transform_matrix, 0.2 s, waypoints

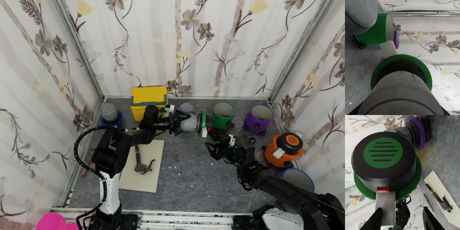R 317 -108 197, 73 63 -27, -41 9 -91, 55. L 413 -11 194, 15 -99 -9, 4 -8 100, 88. Camera -133 39 920, 63 2 -77, 2 -100 -1
right matrix: 0.544 -0.411 0.731 0.317 -0.775 0.088 0.626 -0.108 -0.322 -0.907 -0.271 0.197; gripper: 0.055
left matrix: 0.988 0.037 0.148 0.413 0.151 -0.084 -0.985 -0.011 -0.024 0.996 -0.088 0.194; gripper: 0.088

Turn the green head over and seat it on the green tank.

right matrix: 0.577 -0.374 0.726 0.321 -0.749 0.111 0.653 -0.096 -0.325 -0.921 -0.216 0.219
left matrix: 0.993 0.033 0.114 0.404 0.116 -0.085 -0.990 -0.017 -0.023 0.996 -0.088 0.194; gripper: 0.070
